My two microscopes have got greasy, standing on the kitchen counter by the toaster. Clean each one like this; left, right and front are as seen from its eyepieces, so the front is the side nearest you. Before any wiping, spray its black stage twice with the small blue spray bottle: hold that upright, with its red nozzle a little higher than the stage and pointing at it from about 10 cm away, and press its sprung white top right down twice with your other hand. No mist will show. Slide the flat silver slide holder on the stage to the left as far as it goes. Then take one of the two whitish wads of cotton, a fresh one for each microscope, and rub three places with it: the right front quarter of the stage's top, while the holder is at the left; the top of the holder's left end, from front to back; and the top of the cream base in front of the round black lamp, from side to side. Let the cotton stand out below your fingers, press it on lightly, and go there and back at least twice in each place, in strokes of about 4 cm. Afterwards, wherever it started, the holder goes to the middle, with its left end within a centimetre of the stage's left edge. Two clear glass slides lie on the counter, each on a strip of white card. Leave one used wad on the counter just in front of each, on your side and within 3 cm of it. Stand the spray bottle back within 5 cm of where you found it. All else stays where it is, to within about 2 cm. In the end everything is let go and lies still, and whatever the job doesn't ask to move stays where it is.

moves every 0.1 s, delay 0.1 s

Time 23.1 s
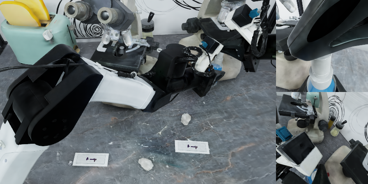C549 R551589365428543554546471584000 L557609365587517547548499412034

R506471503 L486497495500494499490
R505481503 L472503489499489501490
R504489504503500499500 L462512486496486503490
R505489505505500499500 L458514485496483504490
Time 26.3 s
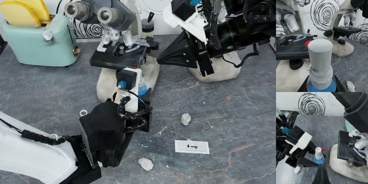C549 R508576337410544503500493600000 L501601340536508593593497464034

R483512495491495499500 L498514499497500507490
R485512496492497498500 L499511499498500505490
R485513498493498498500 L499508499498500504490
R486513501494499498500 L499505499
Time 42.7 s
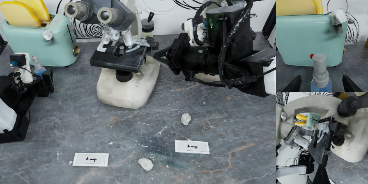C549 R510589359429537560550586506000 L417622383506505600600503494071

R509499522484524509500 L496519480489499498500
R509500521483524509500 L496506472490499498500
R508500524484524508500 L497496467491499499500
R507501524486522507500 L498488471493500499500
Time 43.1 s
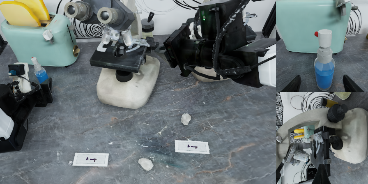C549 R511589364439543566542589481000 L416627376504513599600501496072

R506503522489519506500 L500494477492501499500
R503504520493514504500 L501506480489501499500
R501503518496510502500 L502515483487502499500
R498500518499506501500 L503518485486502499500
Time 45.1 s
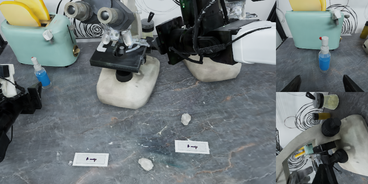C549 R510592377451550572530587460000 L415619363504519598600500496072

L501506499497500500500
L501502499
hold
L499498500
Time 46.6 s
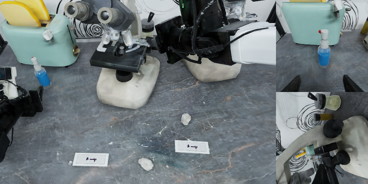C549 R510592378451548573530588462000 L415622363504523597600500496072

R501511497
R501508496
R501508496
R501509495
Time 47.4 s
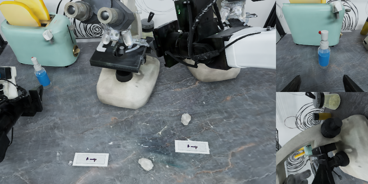C549 R508595379452548574530588463000 L415622363504523597600500496072

R479504502
R477504501497498500500
R478504498497497501500
R480503497497497501500
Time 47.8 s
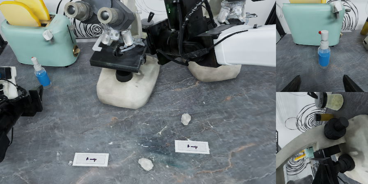C549 R505595381453547575530588463000 L415622363504523597600500496072

R480503496496497501500
R479503497496497501500
R479503496496497500500
R480503496497497500500
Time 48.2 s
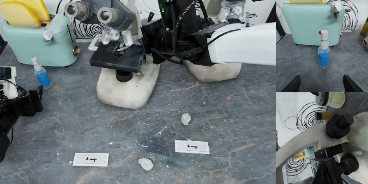C549 R502595382454547575529588463000 L415622363504523597600500496072

R483503495497496501500
R485503494497496501500
R487503494497496501500
R487503494497496501500
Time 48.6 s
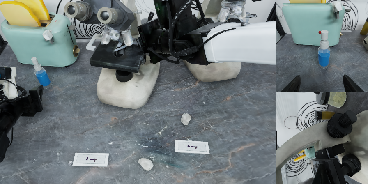C549 R500595383454547575530588463000 L415622363504523597600500496072

R487503494497496501500
R487503494497496501500
R488503493497496501500
R490503493497496501500
R492503493497497500500
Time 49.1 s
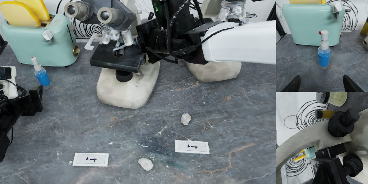C549 R499595383454548575529588462000 L415621363504523597600500496072

R493503493498497500500
R493503494498497500500
R493503494499497500500
R493503494499497500500
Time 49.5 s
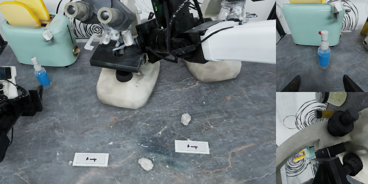C549 R499595383454548574529587461000 L415621363504523597600500496072

R494503494499497500500
R494503494499497500500
R494503494499497500500
R494503494499497500500
R494503494499497500500
R494503494499497500500
R494503495499497500500
R494503494499497500500
R498494492499497500500
R503486491499497500500
R502487491499497500500
R502487491499497501500
R513483484
R524479476
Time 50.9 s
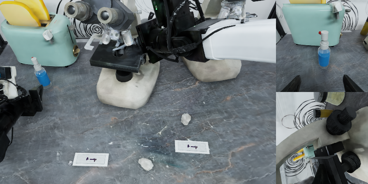C549 R499595381454550573530586460000 L415621363504523597600500496072

R525479476
R533479476503500501500
R546481484506505500500
R557485484506509498500
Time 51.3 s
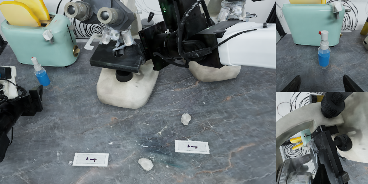C549 R500593367444553564533585458000 L415621363504523597600500496072

R551482495508510498500
R556479505509510498500
R563482510509509498500
R572485508508509497500
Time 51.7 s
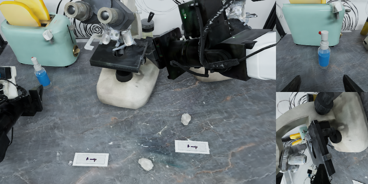C549 R508592361442552563532585459000 L415621363504523597600500496072

R561485508508508497500
R558484507508506497500
R560486508507505497500
R568488507507505497500
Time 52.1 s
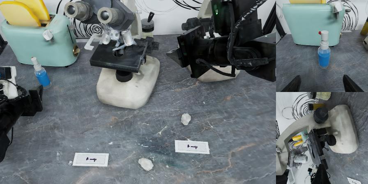C549 R520590361442551563532586459000 L415621363504523597600500496072

R559488507507506496500
R556489504507505496500
R557489503507504496500
R565490502507504496500
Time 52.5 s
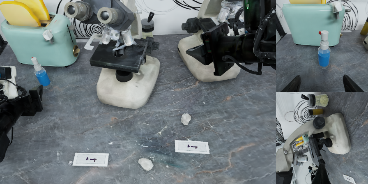C549 R532589361440551562531586460000 L415621363504523597600500496072

R558491503507505495500
R554491504507503495500
R556491507507502495500
R563489511507503495500
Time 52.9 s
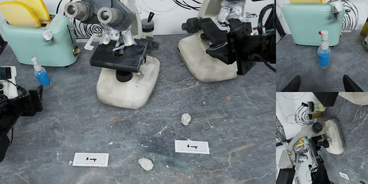C549 R545588361438550560530587460000 L415621363504523597600500496072

R555490514507504494500
R550493517506503494500
R551495522506503493500
R557495528506503493500
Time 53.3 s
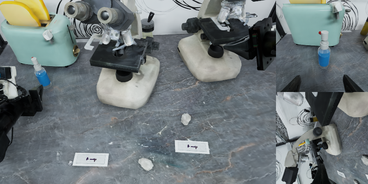C549 R556587364435548559530587462000 L415621363504523597600500496072

R553496523506505493500
R548497524505505493500
R547498526505505493500
R553498535505505493500
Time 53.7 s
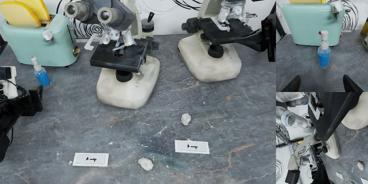C549 R564587372434547558531588464000 L415621363504523597600500496072

R550499528504506493500
R549500527504506493500
R549499527504506493500
R554499534504506493500
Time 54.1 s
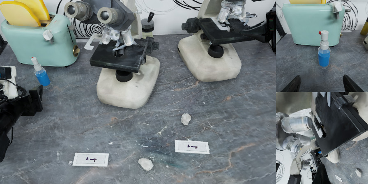C549 R571588381433546558531588465000 L415621363504523597600500496072

R551501526503507493500
R551503525502507493500
R551502525502507494500
R557501532502506493500
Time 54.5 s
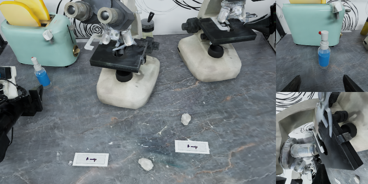C549 R578588391432546558531589466000 L415621363504523597600500496072

R552503523502507494500
R551506522501507494500
R548506521500506494500
R549503527501506494500
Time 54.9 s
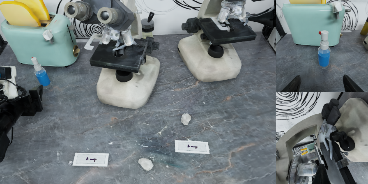C549 R585589401432545558532589468000 L415621363504523597600500496072

R548506522500506494500
R543507510499507495500
R537507506498507495500
R532506506499507495500
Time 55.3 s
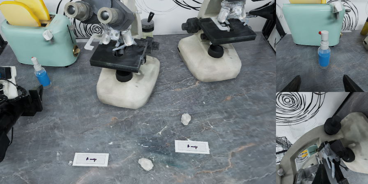C549 R589590410431545557532589469000 L415621363504523597600500496072

R531505509500507494500
R531507508500507494500
R530508508499507494500
R528507508499507494500
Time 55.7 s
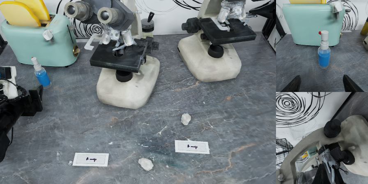C549 R589590413431545557532589469000 L415621363504523597600500496072

R528507507499507494500
R528508507499508494500
R530507504499508494500
R532507502499508494500
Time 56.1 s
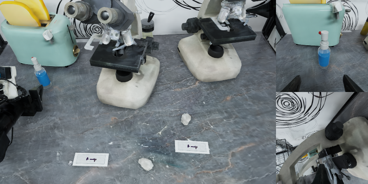C549 R588591415430544556533590470000 L415621363504523597600500496072

R533505501499509494500
R533505501499509494500
R533505501499509494500
R533505501500509494500
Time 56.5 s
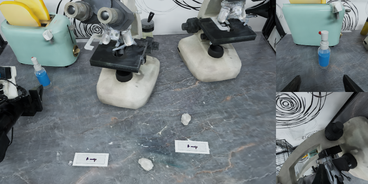C549 R588591416430544556533590470000 L415621363504523597600500496072

R529505501500508494500
R526504501500507495500
R518499500500505495500
R511498499500503496500
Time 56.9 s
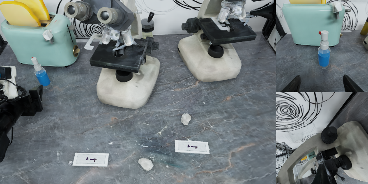C549 R595593416435547560534588467000 L415621363504523597600500496072

R502496499
R497496499
R495495500
R496495500
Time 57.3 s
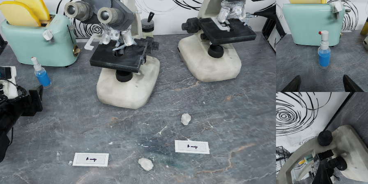C549 R596594416438549561535587465000 L415621363504523597600500496072

R496496500
R497500500
R497503500
R498503500
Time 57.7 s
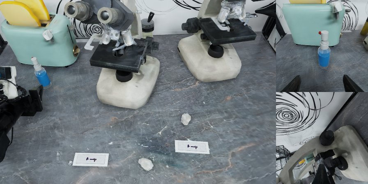C549 R596592416438549561536587467000 L415621363504523597600500496072

R498503500
R499503500
R499503500
R499503500
R500503500
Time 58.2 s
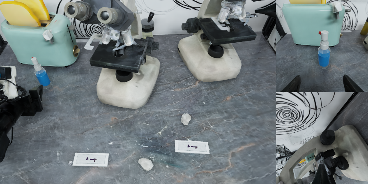C549 R596591416437548561535588468000 L415621363504523597600500496072

R500503500
R501503500
R500503500
R500511500
R500519500
R500512500
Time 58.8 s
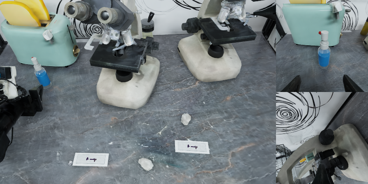C549 R595593416435546560533589469000 L415621363504523597600500496072

R502512499497502497500
R502512499495503497500
R502512499494503497500
R502512499495503497500
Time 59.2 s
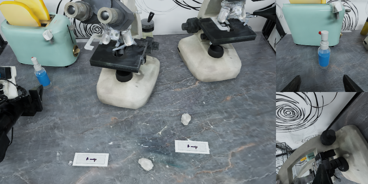C549 R595593416434543561533590472000 L415621363504523597600500496072

R502512499495503497500
R493512497495500497500
R483511495495497497500
R475511494495494497500
R466511492494491498500
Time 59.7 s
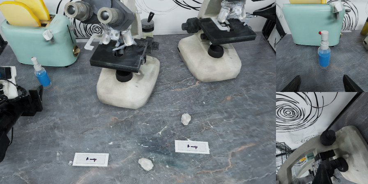C549 R595593416434544561535590473000 L415621363504523597600500496072

R461511491494489499500
R459511490494489501500
R472510493496491502500
R474510493496492502500
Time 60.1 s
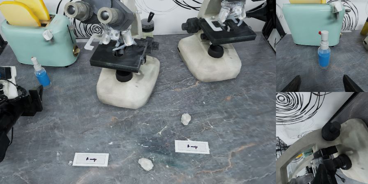C549 R586594415431547555541588475000 L415621363504523597600500496072

R473509494496492502500
R471510494496491503500
R473509495496492503500
R475509495496494504500
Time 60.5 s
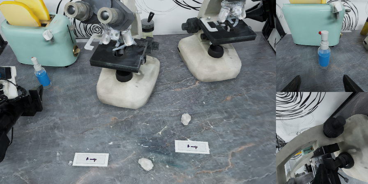C549 R582594413429549551543587476000 L415621363504523597600500496072

R476509495496495504500
R477509496496496503500
R478508496496497502500
R479508496496498501500
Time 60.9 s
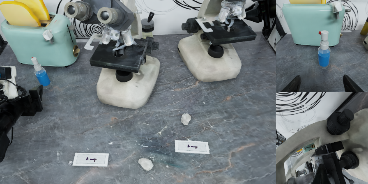C549 R579594413426546549541589478000 L415621363504523597600500496072

R483508496495499501500
R486507498496499501500
R489508498495500501500
R490508497495500501500
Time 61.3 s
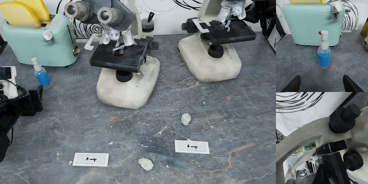C549 R576594412426546549541589479000 L415621363504523597600500496072

R490508497495500500500
R490508497495499500500
R490508497495499500500
R491507498495499500500
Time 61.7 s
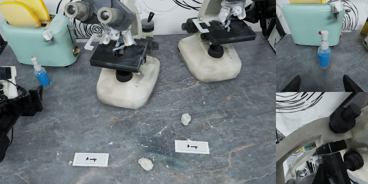C549 R576594412426546549541589479000 L415621363504523597600500496072

R493507498496500500500
R494507499496500500500
R497507499497500501500
R499507499
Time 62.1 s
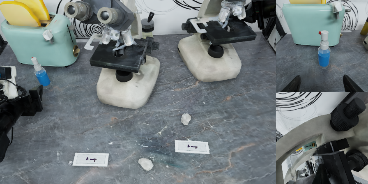C549 R574594412425547547541588478000 L415621363504523597600500496072

R500507500
R500507500
R500507500
R500507500
R500507500
R500507500
R500507500
R500507500
R500507500
R503499499
R505491499
R505490499
R505492499
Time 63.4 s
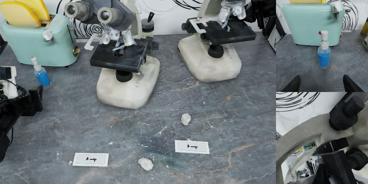C549 R574594412426549546542587474000 L415621363504523597600500496072

R519488496502502501500
R534485494503505501500
R536484494504505501500
R543484488505508501514
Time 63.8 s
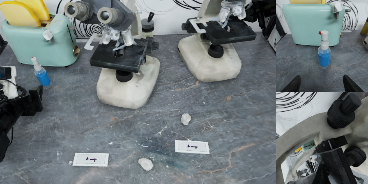C549 R575593411426550545541586471000 L415621363504523597600500496072

R552484483505511500505
R561485479504514497500
R557493472503514493504
R538485468507508490510
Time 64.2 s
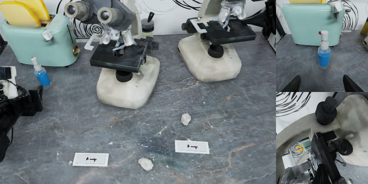C549 R586595404428549550535587464004 L415621363504523597600500496072

R524487462506505486506
R513476466511500486512
R507466468515498485512
R503463468516496485507
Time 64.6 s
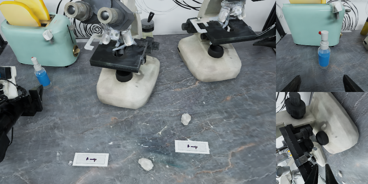C549 R590604388437563545543576452022 L415621363504523597600500496072

R500461479516496490500
R500466480515495490512
R500472477514496489512
R497477468512495488507
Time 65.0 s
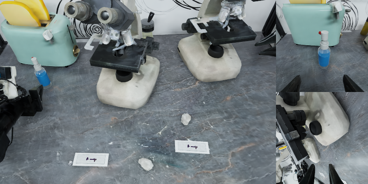C549 R588603379440568542550573453030 L415621363504523597600500496072

R500471480513496490500
R501469482514496489512
R500474479513496489512
R497480469511496489506
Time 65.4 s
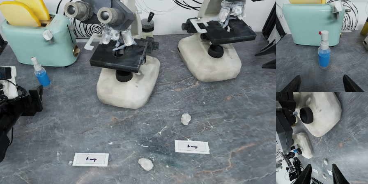C549 R585605367444574538558567454042 L415621363504523597600500496072

R500476481512497491500
R499477483512497490511
R497481481511496489511
R493486472509496488507
